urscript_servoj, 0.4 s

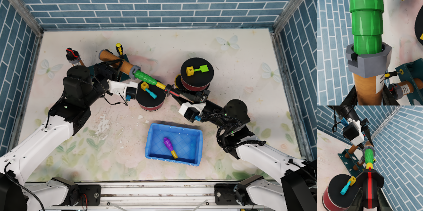R joints 24 78 25 55 -35 -41, 301 -67 218, 52 86 2, 63 -39 67, 20. L joints -20 81 48 15 11 92, 404 122 221, 81 -50 -30, -27 14 -95, 37. Camera 10 -12 845, 37 1 -93, 0 -100 -1
servoj([0.4167, 1.3639, 0.4302, 0.9642, -0.6111, -0.7226]) # right
rq_move(202) # right
servoj([-0.3474, 1.4087, 0.8339, 0.2682, 0.1912, 1.6136]) # left
rq_move(156) # left

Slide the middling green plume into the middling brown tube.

servoj([0.4455, 1.4123, 0.4641, 0.9823, -0.5861, -0.7240]) # right
rq_move(233) # right
servoj([-0.3866, 1.3969, 0.8270, 0.2694, 0.1552, 1.6011]) # left
rq_move(184) # left
